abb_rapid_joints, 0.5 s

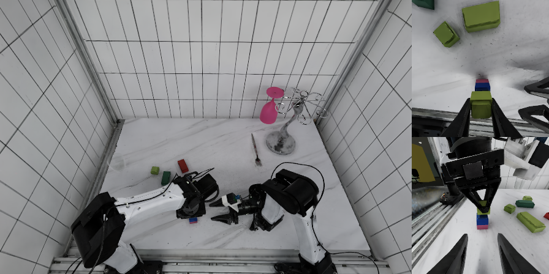R joints 35 126 28 86 -60 -9, 200 22 59, -12 99 -10, 99 12 -1, 50. L joints -51 89 57 -54 -9 -59, 193 108 75, 16 3 -99, 16 -99 0, 31. Camera -119 47 893, 64 1 -76, 1 -100 0
T_ROB_R: MoveAbsJ [35.0,125.9,27.9,86.4,-60.0,-9.0], vmax, fine, tool0;
T_ROB_R: g_MoveTo 50.3;
T_ROB_L: MoveAbsJ [-50.7,88.6,56.6,-53.6,-8.9,-59.5], vmax, fine, tool0;
T_ROB_L: g_MoveTo 30.6;

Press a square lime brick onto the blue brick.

T_ROB_R: g_MoveTo 49.7;
T_ROB_L: MoveAbsJ [-51.3,89.3,55.4,-51.7,-8.8,-60.1], vmax, fine, tool0;
T_ROB_L: g_MoveTo 0.0;
